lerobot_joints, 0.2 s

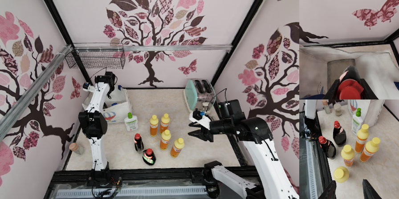R joints 14 57 82 -83 -39 -45, 149 -158 323, 25 72 -65, 94 -34 -1, 44. L joints -1 124 129 -84 -45 -83, 447 401 228, 17 71 -69, 99 -13 10, 29. Camera -107 49 856, 64 -2 -76, -3 -100 0
{"right_j1.pos": 13.6, "right_j2.pos": 56.5, "right_j3.pos": 81.6, "right_j4.pos": -82.9, "right_j5.pos": -39.3, "right_j6.pos": -44.6, "right_grip.pos": 50, "left_j1.pos": -1.4, "left_j2.pos": 123.7, "left_j3.pos": 128.5, "left_j4.pos": -84.0, "left_j5.pos": -45.0, "left_j6.pos": -83.2, "left_grip.pos": 33}

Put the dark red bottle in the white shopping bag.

{"right_j1.pos": 13.6, "right_j2.pos": 56.5, "right_j3.pos": 81.6, "right_j4.pos": -82.9, "right_j5.pos": -39.3, "right_j6.pos": -44.6, "right_grip.pos": 50, "left_j1.pos": -0.6, "left_j2.pos": 125.1, "left_j3.pos": 124.6, "left_j4.pos": -87.3, "left_j5.pos": -49.0, "left_j6.pos": -85.5, "left_grip.pos": 0}
